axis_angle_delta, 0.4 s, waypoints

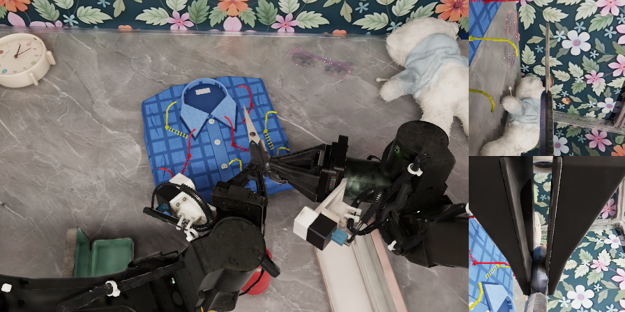R 314 -72 168, 25 96 -9, 20 4 98, 8. L 300 -36 170, 94 -28 -17, 19 3 98, 8. Camera 1 -3 702, 52 -1 -85, 0 -100 1

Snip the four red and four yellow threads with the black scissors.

right position: -0.8 -0.4 0.0; rotation: 0.09 0.90 -0.42 5.1; gripper: 0.0
left position: -1.2 0.0 -0.6; rotation: 0.22 0.59 -0.78 7.0; gripper: 0.0
